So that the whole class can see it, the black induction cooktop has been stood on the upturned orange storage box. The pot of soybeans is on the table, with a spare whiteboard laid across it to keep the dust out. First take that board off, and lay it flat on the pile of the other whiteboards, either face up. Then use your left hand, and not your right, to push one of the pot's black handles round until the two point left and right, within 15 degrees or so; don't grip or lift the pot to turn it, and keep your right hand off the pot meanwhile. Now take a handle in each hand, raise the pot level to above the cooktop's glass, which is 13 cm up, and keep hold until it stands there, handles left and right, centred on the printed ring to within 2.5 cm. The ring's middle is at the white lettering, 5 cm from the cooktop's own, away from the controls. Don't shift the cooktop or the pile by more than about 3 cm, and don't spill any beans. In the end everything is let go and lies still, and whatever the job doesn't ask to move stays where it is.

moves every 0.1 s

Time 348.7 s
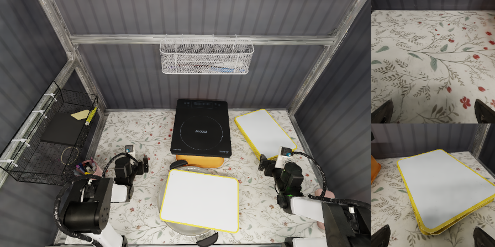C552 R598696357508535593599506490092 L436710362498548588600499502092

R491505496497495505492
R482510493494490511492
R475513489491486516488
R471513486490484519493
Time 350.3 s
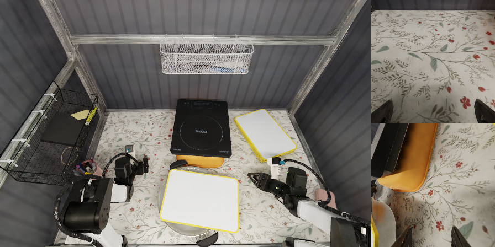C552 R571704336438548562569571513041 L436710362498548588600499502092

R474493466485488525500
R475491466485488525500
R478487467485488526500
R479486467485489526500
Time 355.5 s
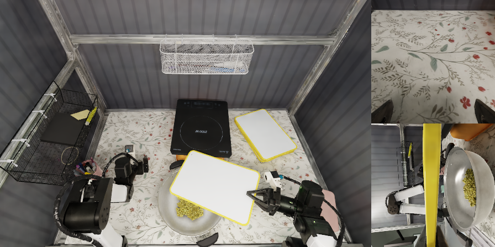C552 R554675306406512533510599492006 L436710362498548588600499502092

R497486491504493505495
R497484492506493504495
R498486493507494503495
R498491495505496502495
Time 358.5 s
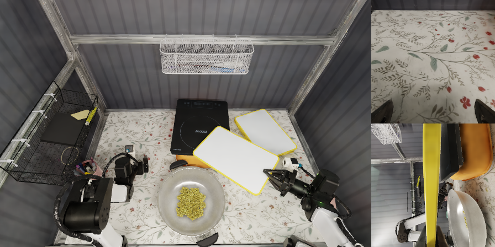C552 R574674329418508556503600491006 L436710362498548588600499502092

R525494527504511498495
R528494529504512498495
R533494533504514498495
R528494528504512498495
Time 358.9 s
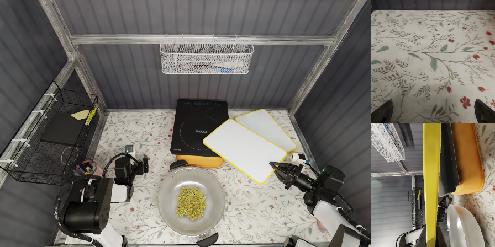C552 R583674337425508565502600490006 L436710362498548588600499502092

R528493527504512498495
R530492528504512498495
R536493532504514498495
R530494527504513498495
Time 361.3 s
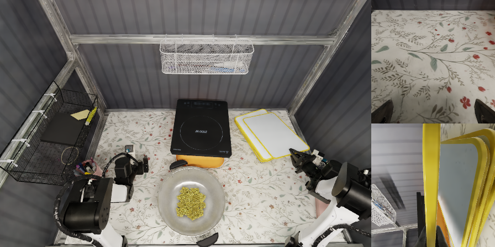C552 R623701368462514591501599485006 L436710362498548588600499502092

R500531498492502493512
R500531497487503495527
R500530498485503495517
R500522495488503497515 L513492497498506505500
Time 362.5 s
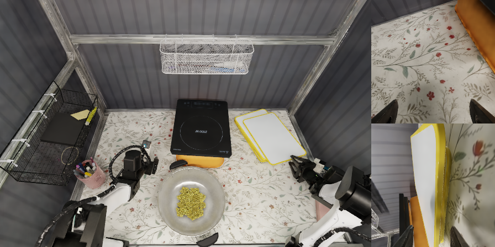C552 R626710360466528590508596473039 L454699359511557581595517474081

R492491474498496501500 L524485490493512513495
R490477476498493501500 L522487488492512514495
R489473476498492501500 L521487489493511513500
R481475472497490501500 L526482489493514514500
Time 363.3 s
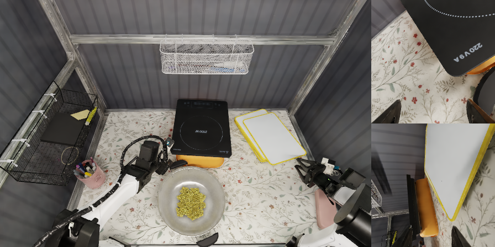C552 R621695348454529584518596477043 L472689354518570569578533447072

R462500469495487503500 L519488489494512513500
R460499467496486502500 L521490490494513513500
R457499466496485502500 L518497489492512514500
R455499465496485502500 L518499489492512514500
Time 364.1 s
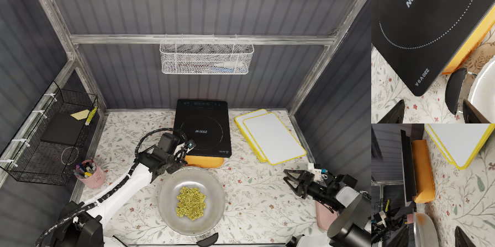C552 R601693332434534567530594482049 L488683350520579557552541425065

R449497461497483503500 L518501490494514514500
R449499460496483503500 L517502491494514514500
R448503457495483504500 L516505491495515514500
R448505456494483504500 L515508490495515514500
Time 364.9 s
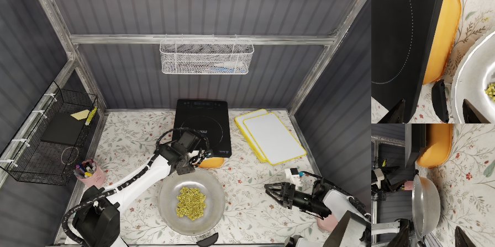C552 R576690316417533544536593498049 L501686346517588545517543411065

R467508466492489503500 L509508493497511510500
R472508469491491503500 L506507494497510509500
R476507472491493503500 L505505495497509508500
R475508471491493503500 L506504496498508507500
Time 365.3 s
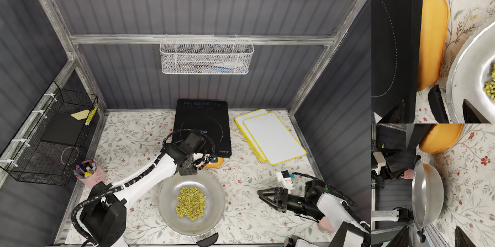C552 R569690310413533536537593503049 L504688345515590542506541409065

R478508474491494503500 L506505496498507507500
R482508477490495503500 L505505495498506506500
R485508480490496503500 L504504496498505505500
R486508481491497503500 L503503496498505505500
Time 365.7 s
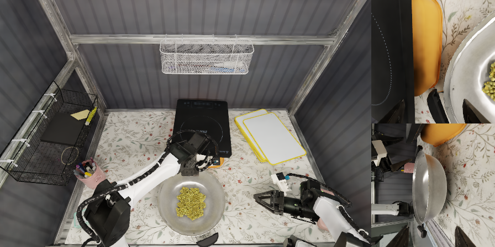C552 R565691307411534532537593505049 L506689344514590540500541409065

R486508480491497503500 L502503497498504505500
R486507481491497503500 L503503497498504505500
R487507482491497503500 L502504496498504504500
R490507484491498503500 L501503496498503504500
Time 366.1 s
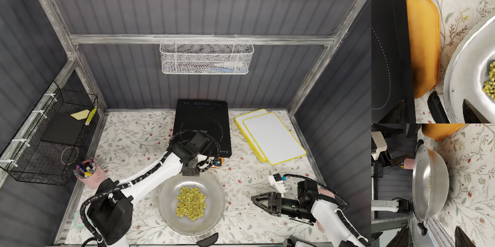C552 R563691305410534528537593507049 L507689344513591539495540409065

R492507485491499503500 L500502497498502503500
R494507486491500503500 L500502497498501503500
R494507486491500503500 L500502497
R494507486491500503500 L499502497
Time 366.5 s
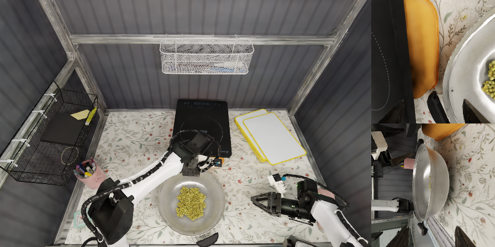C552 R562691305410534528537593506049 L507689344513591538494539408065

R494507486491499503500 L499502498
R495506488492499503500 L499501499
R496503492494500502500
R497502495496500502500
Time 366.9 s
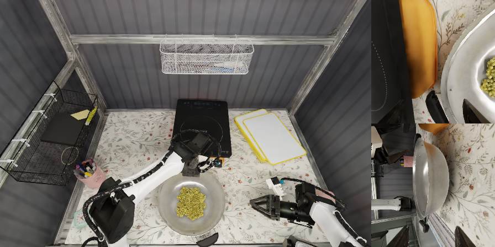C552 R561693302409534526535594500049 L507690343511592537493538408065

R498500497
hold
hold
hold
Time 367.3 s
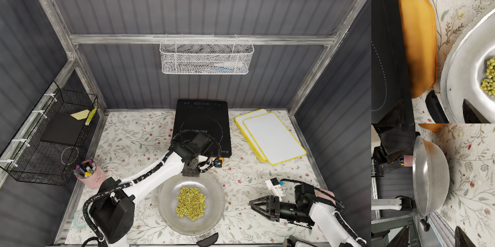C552 R561693301409534525534594499049 L507690343511592537493538408064

hold
L500512500498500501500
L501523499495500504500
L501533498493500505500
L501537498492500506500
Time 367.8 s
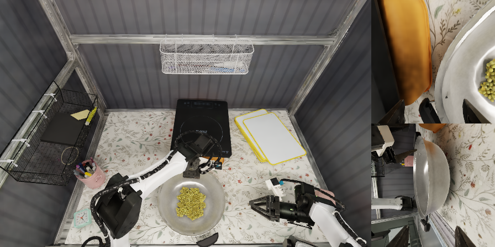C552 R561692301409533525534594499049 L507697343507594532491533406064

L501530498494500505500
L501524499495500504500
L501517499496500502500
L501514500496500502500
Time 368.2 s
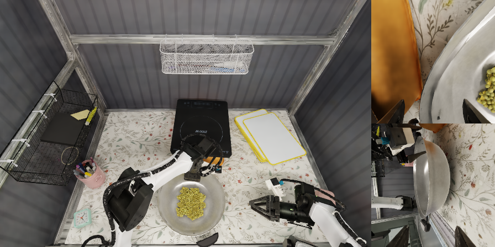C552 R561692301409533525534594499049 L507705342502596527489527404064

L494509500497494501500
L487505500498488500500
L478502498499482500500
L471502496499479500500
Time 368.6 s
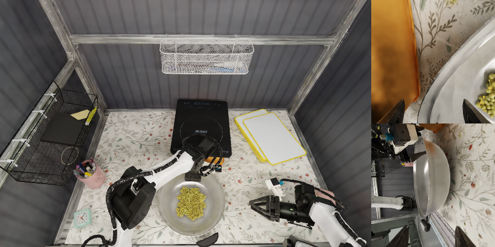C552 R561692301409533525534594499049 L506707343500597526497526403064

L462501494499475500500
L458496493500473500500
L457493491501471499500
L456494488500471500500
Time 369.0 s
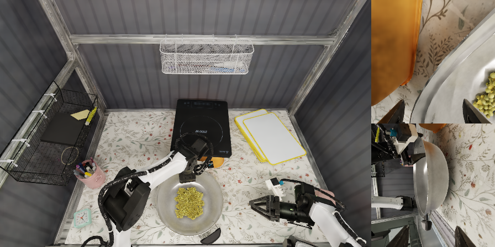C552 R561692301409533525534594499049 L496708341494597525519525405064

L457495485500470500500
L457495483500470500500
L458496479500470501500
L458496476500470501500
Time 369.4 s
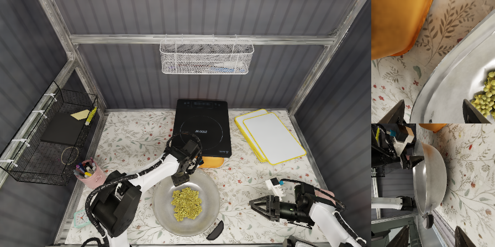C552 R561692301409533525534594499049 L486707338489597523543526413064

L460497474499471501500
L461497472499470501500
L462498469499470501500
L463498467499470501500
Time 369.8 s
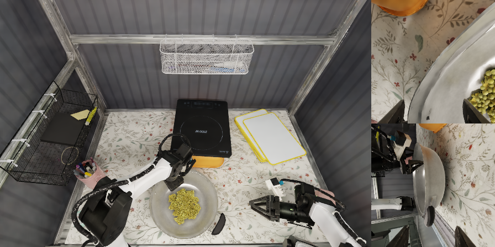C552 R561692301409533525534594499049 L478707332484597520563526427064

L465498464498470502500
L466498464498470502500
L468499462498470502500
L469500459498469502500
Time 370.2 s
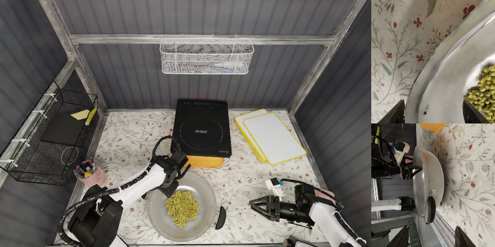C552 R561692301409533525534594499049 L472706325481597517578526443064

L473500460498471502500
L476500461497473502500
L481500466497478502500
L484500470497482502500
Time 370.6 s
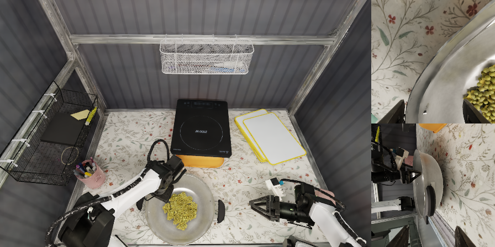C552 R561692301409533525534594499049 L466706316477597511590526466064

L489494480497491502500
L491488488497498502500
L492474491497501502500
L493460493
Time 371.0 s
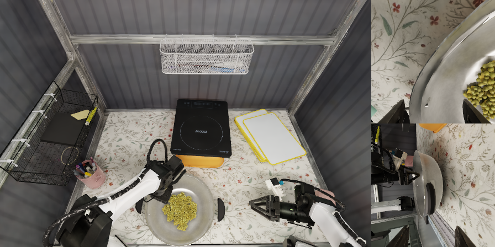C552 R561692301409533525534594499049 L466702315475596510591526468064

L494461493
L486469487501500493500
L477480481502500487500
L472486478503498481500
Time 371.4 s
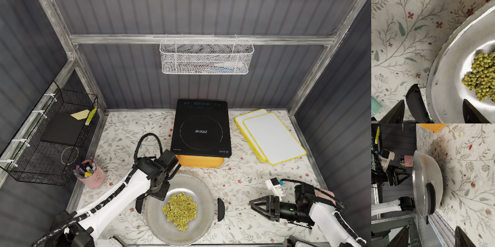C552 R561692301409533525534594499049 L463692314484598514593519470064

L474490480504497478500
L481497482504497476495
L486501484505497475495
L490503485505496475500
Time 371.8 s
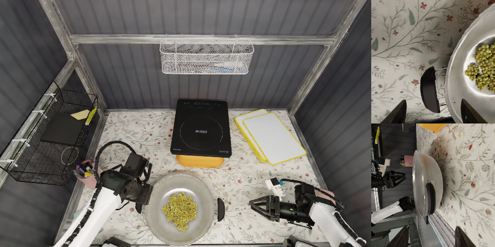C552 R561692301409533525534594499049 L453690309505598520598499480060

L493503487506496474500
L496503490507496474500
L497503491508495474500
L500503493508495474500
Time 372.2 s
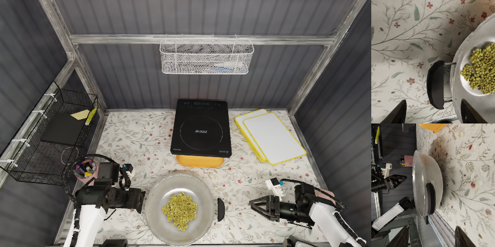C552 R561692301409533525534594499049 L448690306522594526598480491060

L501502495509495474500
L502502497510494474500
L502501499511494474500
R495503503 L502500501511494474495
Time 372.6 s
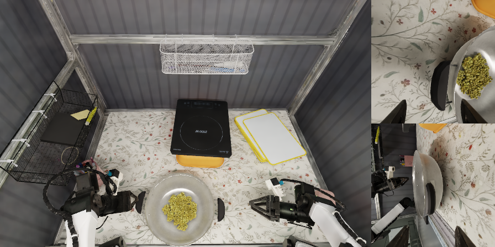C552 R561692302409533525534594499049 L444692305539584538590456504059

R489506506 L501499503512493474495
R484509508499500500500 L500499503512493474500
R484511510497501500500 L499501503511493473500
R485511514496503500500 L498501503511493473500
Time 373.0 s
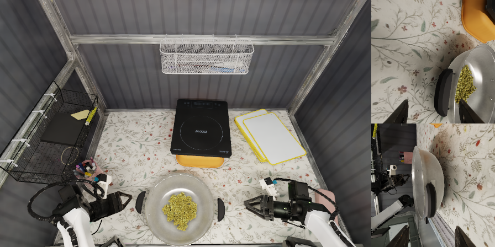C552 R555694302408533522533594500049 L440693306551570549577437511056

R486512516496504500500 L498501503511493473500
R487512517498504499500 L498503502510494474500
R489511518499505498500 L499505502509495476500
R492508518501505498500 L504501500509497482500
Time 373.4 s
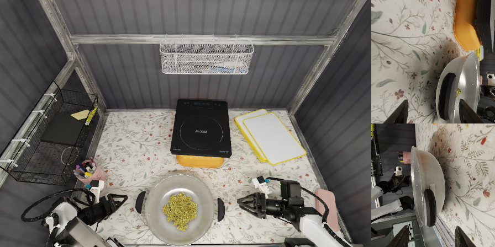C552 R550697304407532520532595496049 L436698306563555555558420514056

R494507515501505498500 L507499499508498485500
R496506513501505498500 L509498498506499487500
R496506511502504498500 L510500496504499486500
R496507510502504497500 L511500495503499486500
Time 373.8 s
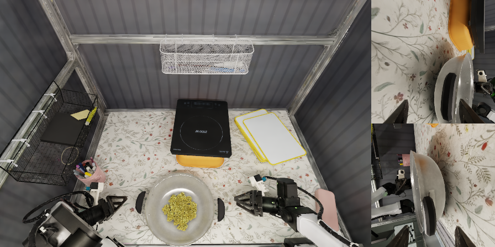C552 R548698307408532520532595494049 L436700306568547556550414511056

R496508509502503497500 L511500495502499486500
R497507508502503497500 L511499495502498486500
R499506507502503498500 L510496497502498489500
R500505506502503498500 L509493498502497491500
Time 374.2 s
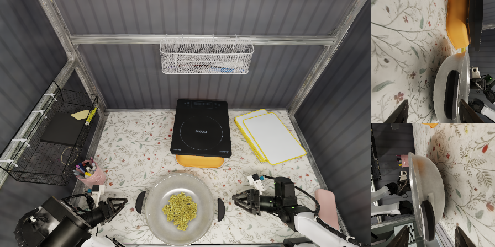C552 R547699308408533520532594494049 L436703305572542555544411510056

R501504504502503498500 L508491498502497492500
R501505503502503498500 L508491498501496492500
R501505502502503498500 L508491498501496492500
R501505502502503498500 L508490498500496492500
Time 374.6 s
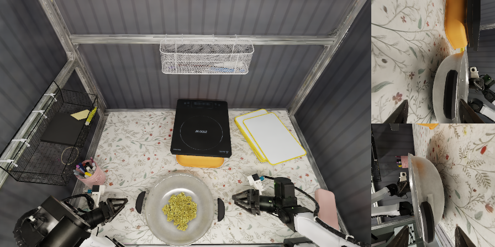C552 R546700308408533521533594494049 L437702305573540556542410509056

R501503503502502498500 L507492499500497494500
R501500503502501498500 L505494499500498496500
R501499502 L503496500
L501498500
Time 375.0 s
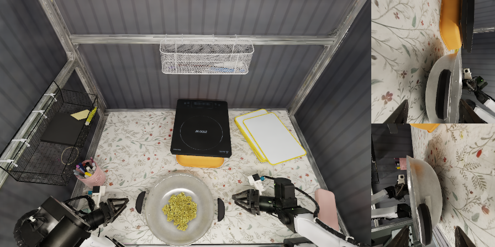C552 R547700309409534523534594494049 L439701305574536557537408510056

hold
hold
hold
hold
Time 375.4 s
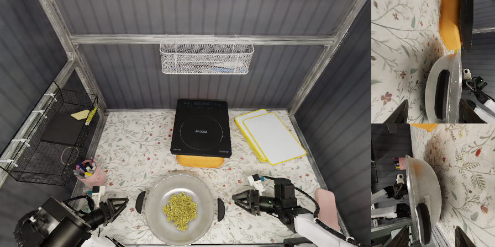C552 R547700308409535523534594494049 L439700305573536558538408510056

R500498501
R499498502
hold
hold
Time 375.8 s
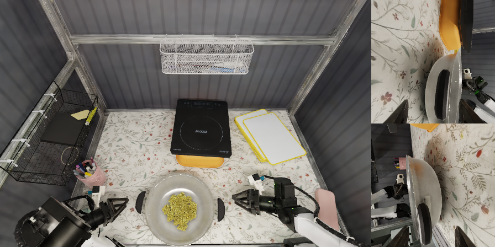C552 R547700309409535523535594495049 L439700305573536558538408510056

hold
R490501496501499501500 L509502499501502500495
R481502492501497500500 L518503499502504499495
R474504489501497500500 L525504499503506498500
R475507490500499499500 L526504501504507498500
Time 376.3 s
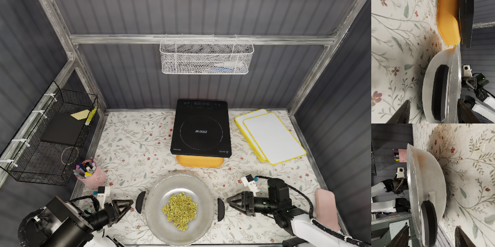C552 R540700305408535516535594499049 L445701303577534554536407508051

R475508492500501499500 L524504503505506498500
R476506495500501500500 L523503504505505499500
R482504498501503500492 L517502505505503499491
R488501502501504501492 L512501505504502499491
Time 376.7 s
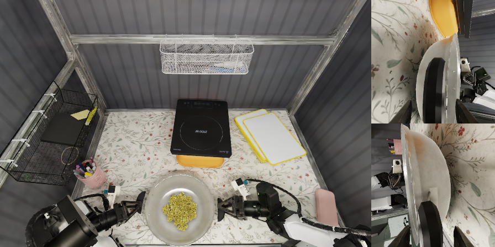C552 R532702301407536512536593500045 L453702303581532549535407502045

R496500504502505501460 L505501506503500499460
R500501503501504501460 L501500505502500499460
R502502502500503500476 L499500504502499500475
R501500502501503501477 L499499503501499499478
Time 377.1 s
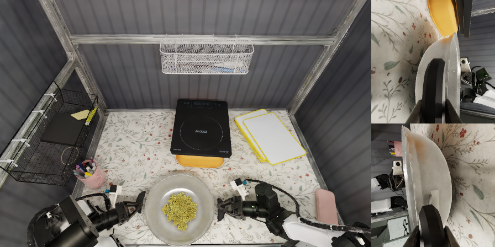C552 R531702302408536514536593499024 L454703303582531548535406501023

R501500502501503501477 L499499503501499499478
R501500502501503501490 L500499503501500499478
R502493502 L500493503
R501487502 L499486503
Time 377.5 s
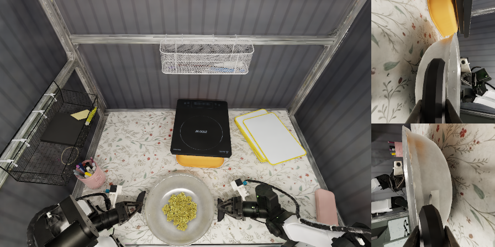C552 R531702301408536514536593499024 L454702303582531548535406501023

R503479503 L501478504
R503474505 L502472505
R508468508 L507467507
R513464512 L512464510501498498490
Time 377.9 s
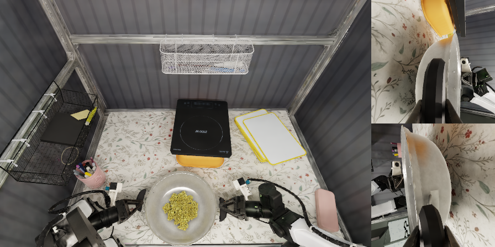C552 R533696301408536515536593499024 L456696304582532547537407500023

R516463513 L515465512501498498490
R516465512 L515467512501497497490
R516467511 L514471512500498497490
R516467510 L514472513500498496490
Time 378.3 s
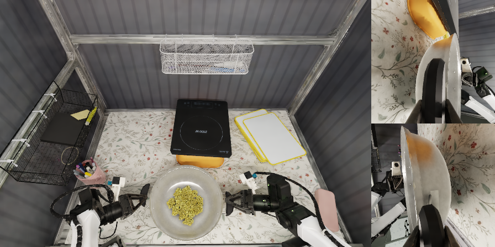C552 R538688304408536515536593499024 L461687306581533549538408500023

R517465511 L515470514500498496490
R517463511 L516468515501498496490
R519460513 L517463518501498497490
R520457515 L518459520502499497490
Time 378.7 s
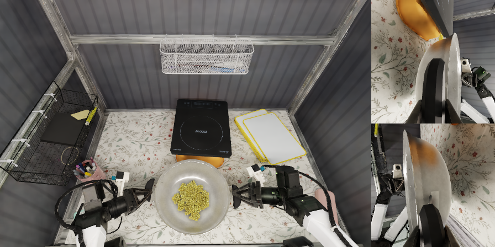C552 R544679308408537516537593497024 L467680309581534549536407505023

R521455515 L519455523503499498490
R520452515503497501490 L519448526507499499490
R520450514504496502490 L518443528511498501490
R519450512504496503490 L517441529512498501490
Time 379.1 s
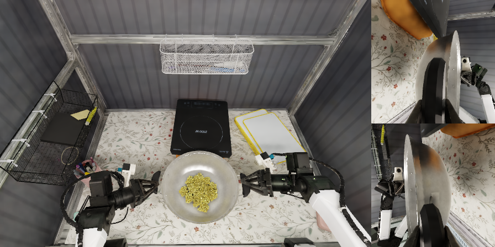C552 R550668316409539516539592496024 L473670313582534546533406511023

R513462505503496504490 L511453523512498502490
R506474498502497504490 L505466518513498502490
R501484493502497504490 L499477513512498502490
R499485492502497505490 L497479512513497502490
